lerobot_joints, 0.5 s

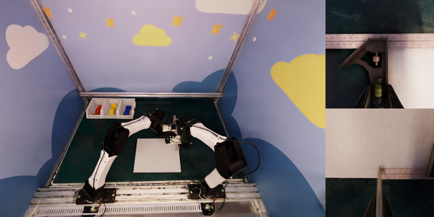R joints 24 89 60 -56 -5 -65, 245 -183 70, 1 10 -99, 100 -3 1, 7. L joints -41 133 105 -40 23 46, 352 -91 31, -1 -51 -86, -100 2 0, 27. Camera -156 -26 891, 67 -5 -74, -4 -100 3
{"right_j1.pos": 23.7, "right_j2.pos": 89.2, "right_j3.pos": 60.1, "right_j4.pos": -56.4, "right_j5.pos": -4.8, "right_j6.pos": -64.8, "right_grip.pos": 7, "left_j1.pos": -40.6, "left_j2.pos": 133.4, "left_j3.pos": 105.1, "left_j4.pos": -39.9, "left_j5.pos": 23.3, "left_j6.pos": 45.8, "left_grip.pos": 27}

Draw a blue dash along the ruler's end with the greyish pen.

{"right_j1.pos": 23.3, "right_j2.pos": 90.3, "right_j3.pos": 57.7, "right_j4.pos": -55.9, "right_j5.pos": -3.7, "right_j6.pos": -64.7, "right_grip.pos": 0, "left_j1.pos": -40.6, "left_j2.pos": 133.4, "left_j3.pos": 105.1, "left_j4.pos": -39.9, "left_j5.pos": 23.3, "left_j6.pos": 45.8, "left_grip.pos": 0}
